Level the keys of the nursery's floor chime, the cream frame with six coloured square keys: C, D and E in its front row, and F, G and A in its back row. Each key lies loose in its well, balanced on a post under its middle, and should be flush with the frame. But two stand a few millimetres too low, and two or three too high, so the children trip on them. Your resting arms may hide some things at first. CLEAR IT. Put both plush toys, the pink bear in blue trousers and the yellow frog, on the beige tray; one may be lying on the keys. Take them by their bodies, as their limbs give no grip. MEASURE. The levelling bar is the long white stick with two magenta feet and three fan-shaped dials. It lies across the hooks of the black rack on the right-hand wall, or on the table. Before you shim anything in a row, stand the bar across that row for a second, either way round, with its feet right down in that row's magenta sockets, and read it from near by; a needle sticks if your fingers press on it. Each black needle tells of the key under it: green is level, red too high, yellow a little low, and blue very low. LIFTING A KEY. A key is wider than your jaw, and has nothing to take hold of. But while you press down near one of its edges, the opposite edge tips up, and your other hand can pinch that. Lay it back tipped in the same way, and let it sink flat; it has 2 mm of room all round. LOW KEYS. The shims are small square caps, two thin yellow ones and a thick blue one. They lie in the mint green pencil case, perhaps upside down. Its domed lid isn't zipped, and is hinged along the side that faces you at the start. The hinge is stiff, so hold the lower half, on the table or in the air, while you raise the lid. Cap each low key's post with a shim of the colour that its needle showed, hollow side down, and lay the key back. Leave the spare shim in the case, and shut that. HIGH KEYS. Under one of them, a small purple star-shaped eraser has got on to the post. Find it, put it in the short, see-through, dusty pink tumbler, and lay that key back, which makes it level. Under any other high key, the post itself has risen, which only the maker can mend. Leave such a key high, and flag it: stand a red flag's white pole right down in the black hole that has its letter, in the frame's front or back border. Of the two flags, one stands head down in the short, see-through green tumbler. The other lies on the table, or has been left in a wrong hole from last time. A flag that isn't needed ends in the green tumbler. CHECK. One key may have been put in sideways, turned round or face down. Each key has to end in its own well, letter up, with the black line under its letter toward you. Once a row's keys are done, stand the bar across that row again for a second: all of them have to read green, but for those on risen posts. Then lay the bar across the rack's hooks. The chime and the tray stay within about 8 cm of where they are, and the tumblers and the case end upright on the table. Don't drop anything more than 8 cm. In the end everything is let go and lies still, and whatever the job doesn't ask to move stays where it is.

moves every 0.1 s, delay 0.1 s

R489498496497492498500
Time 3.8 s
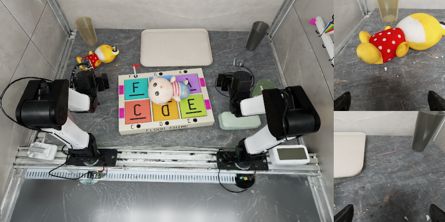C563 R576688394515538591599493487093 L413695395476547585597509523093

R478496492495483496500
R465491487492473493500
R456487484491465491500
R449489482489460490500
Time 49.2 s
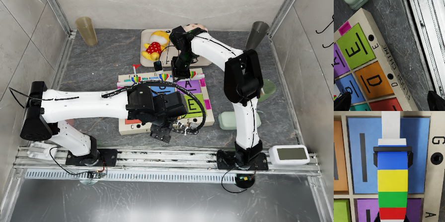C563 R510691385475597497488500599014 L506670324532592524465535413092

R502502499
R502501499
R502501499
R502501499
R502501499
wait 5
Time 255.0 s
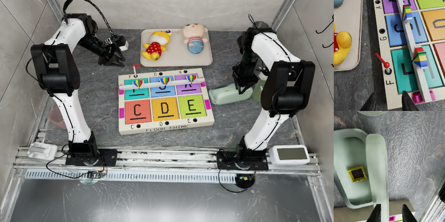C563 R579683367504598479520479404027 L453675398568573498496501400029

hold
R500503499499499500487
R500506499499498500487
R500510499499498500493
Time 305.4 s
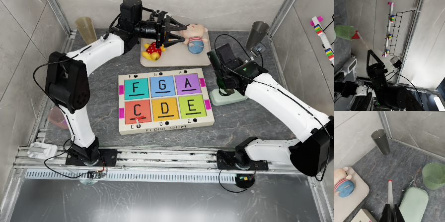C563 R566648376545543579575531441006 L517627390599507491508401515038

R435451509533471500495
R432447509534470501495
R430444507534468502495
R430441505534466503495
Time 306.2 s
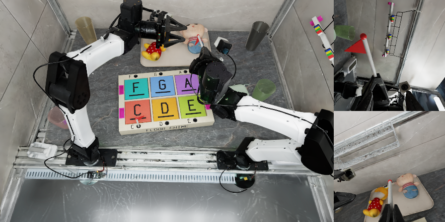C563 R532633381497500600593536503006 L517628390599507491508402515038

R485474494511490504495
R489482494508492504495
R490487495505493503495
R491490495504493503495
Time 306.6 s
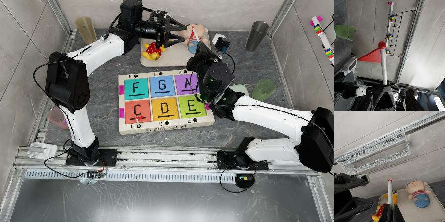C563 R529628380491491599592537512006 L517628390599507491508402515038

R492492496503494502495
R495494497502496502495
R498496498
R500498499
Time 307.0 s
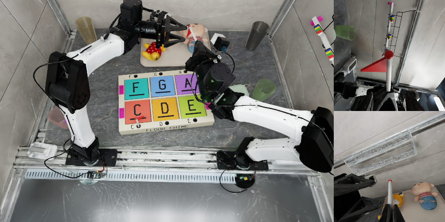C563 R526626380486489598591538517006 L517628390599507491508402515038

R501499499
R502499499
R502499500
R502499500
R502499500
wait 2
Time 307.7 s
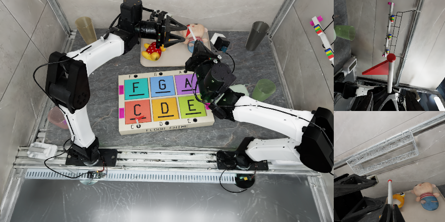C563 R526625380486488598591539518006 L517628390599507491508401515038

hold
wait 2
L505500500499500502500
L510500499499499504500
L514500498499499505500
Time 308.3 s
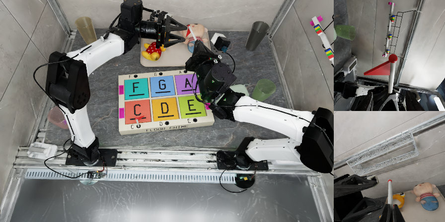C563 R526625379486488598591539518006 L517627390599507491509402516038

L516502497499499506500
L511504499499498505500
L509506501498498505500
L508506501498498505500
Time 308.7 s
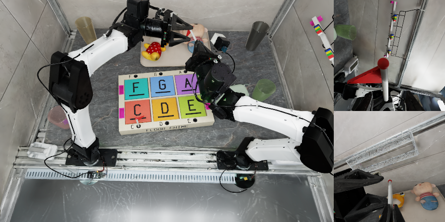C563 R526626380486489598591538518006 L522626389599512491513402515038

L509504501499498505500
L510503499499498505500
L510503499499498505500
L509503500499498505500
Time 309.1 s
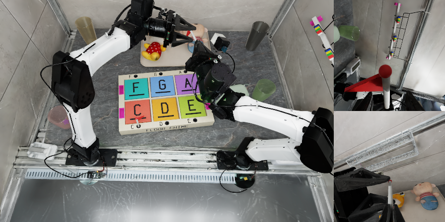C563 R526626380486489598591538518006 L525627389598516492517403516038

L507504500499498504500
L504504501499498503500
L502504501
L501502501
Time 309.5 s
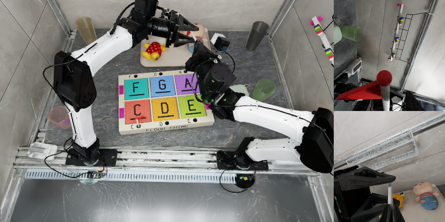C563 R526626380486489598591538518006 L526628389598519493520404517038

hold
hold
hold
hold
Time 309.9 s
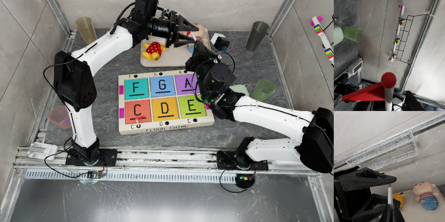C563 R526626380486489598591538518006 L526628389598520494521404518038

hold
hold
hold
L500500500500501499462
L500500500500501499462
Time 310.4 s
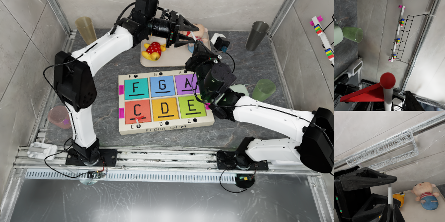C563 R526626380486489598591538518006 L527628389598520494521404517016

L500500500500501499484
L500499500501500499494
L500499500501500499494
L500499500501500499494
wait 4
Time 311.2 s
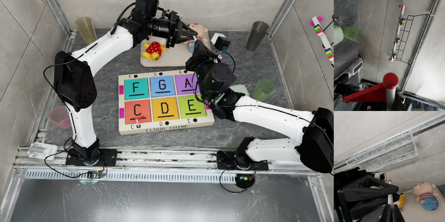C563 R527625380486488598591538517006 L527628389598520494521404518006

hold
hold
hold
hold
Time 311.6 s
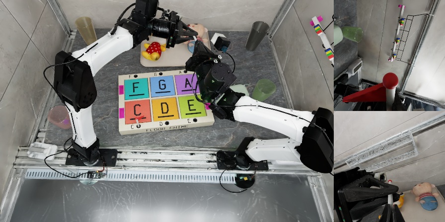C563 R527626380486489598591538517006 L527628389598519493520404517006

R500500500500500500522
R500500500500500500522
R500500500500500500517
L499502499
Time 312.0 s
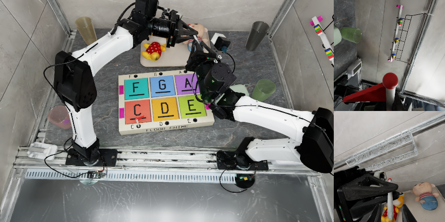C563 R527626380486489598591539517027 L527627389598518494519403515006

L499502499
L499502499
R501501491 L499502499
R503503482 L499502499
R504504475 L493511501507501502494
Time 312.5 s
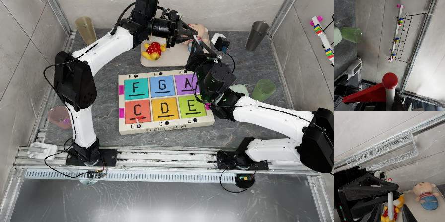C563 R526625378485488598590539518027 L527628389598519494519403516007

R508508473 L488519504517503503494
R507509483499502498500 L480532507528505504494
R506510493499502496500 L475537509536506505494
R504510499499502496500 L471541511542507505494
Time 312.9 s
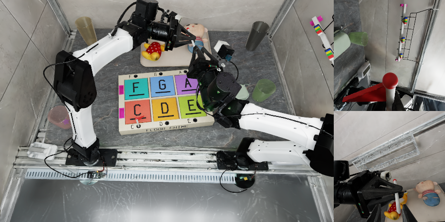C563 R527624371485487598589542519027 L524637390597524494524403497006

R502510499499502496500 L471539510545508504494
R502510499499501496500 L472537509547509504494
R501509499499501496500 L473535509549510504494
R500507499499501497500 L473532511551510503494
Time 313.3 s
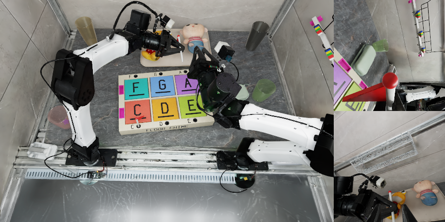C563 R528626371486488598590540518027 L515652393595531498527413459007

R500503499 L474531512552510503494
L474532513551509503494
L475532514551509503494
L475531515550509503494
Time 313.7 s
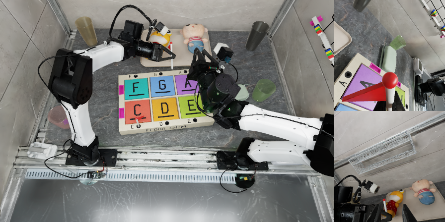C563 R528626371486488598591539517027 L507663395594533503525436428007

L476532515549509504494
L478535515545508504494
L480539514541507504494
L485537512533506503494
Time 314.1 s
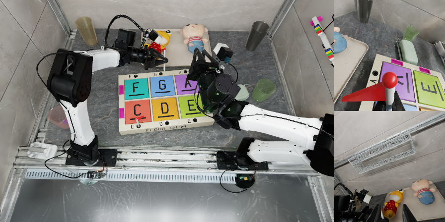C563 R528627371486488598591539517027 L499674399594533510519477404007

L488533510526505502494
L493525508518503501494
L495521506512502500494
L497514505507501500494
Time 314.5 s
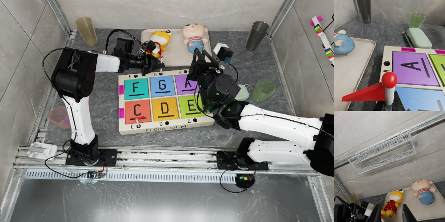C563 R528627371486488598591539517027 L497683401594532513515497401007

L497510504504500499494
L496507503
L496507502
L496507502
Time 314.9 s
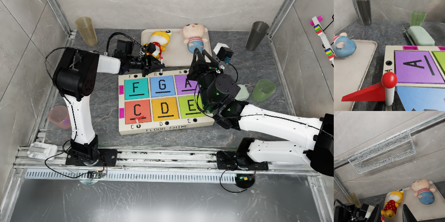C563 R528627371486488598591539517027 L497683401594531514514501401007

L496508501
L497507501
L498505499
hold
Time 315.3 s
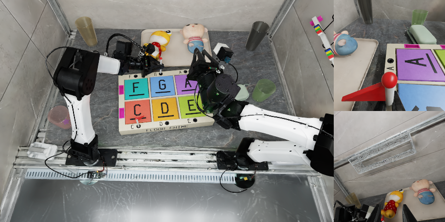C563 R528627371486488598591539517027 L496686402594531515516500401007

hold
hold
hold
L499501499500501497494
L498504500500500495494
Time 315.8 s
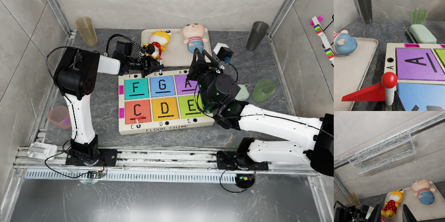C563 R528627371486488598591539517027 L496685402594531515515501401007

L498506500500500496494
L499505500
L500504500
L500504500
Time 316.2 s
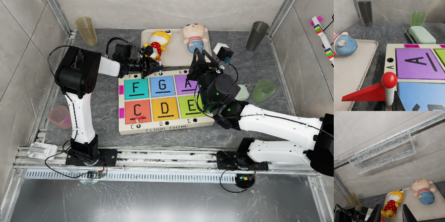C563 R528627371486488598591539517027 L496687402595527515515502401007

L500504500
L500503500
L499503500
L499503500
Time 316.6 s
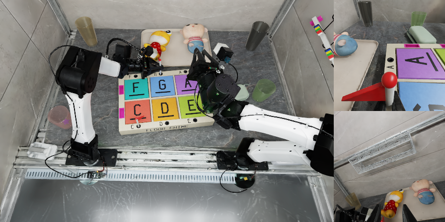C563 R528627371486488598591539517027 L496687402595527515515502401007

L499502500
L500502500
L500502499
L500502500
L500502499
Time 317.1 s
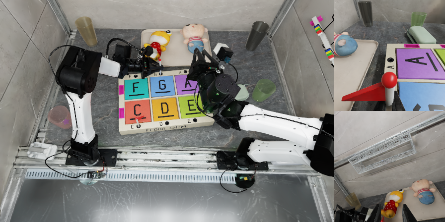C563 R528627371486488598591539517027 L496687402595527515515501401007

L500502499
L500502499
L500502499
L500502499
L499505499
L499508499
L499508499
L499510499
L500512499
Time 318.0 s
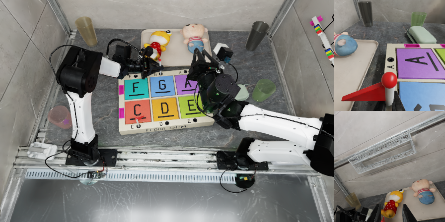C563 R528627371486488598591539517027 L496688402595526515515501401007

L500511500
L499508499
L499504499
L499503499
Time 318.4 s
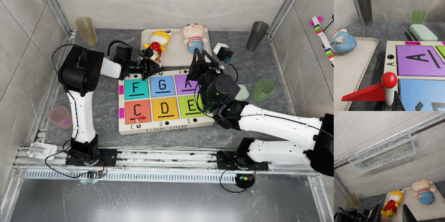C563 R528627371486488598591539517027 L496690402595527514515501401007

L500503499
L499503499
L499503499
L500503499
L500503499
L500503499
L499503499
L500503499
L500503499
L500502499
L500502499499500500518
